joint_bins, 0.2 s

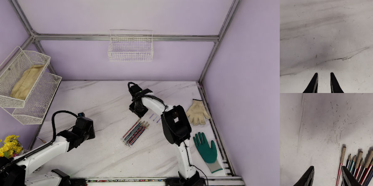R joints 30 124 100 -53 -3 69, 399 -54 64, 17 16 -97, -59 -77 -23, 46. L joints -26 70 32 -22 -18 -34, 272 227 69, 55 6 -83, 21 -98 7, 17. Camera -117 -57 906, 63 -2 -78, -1 -100 1

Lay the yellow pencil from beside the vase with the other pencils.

128 128 128 128 128 128 128 165 116 118 123 128 124 50
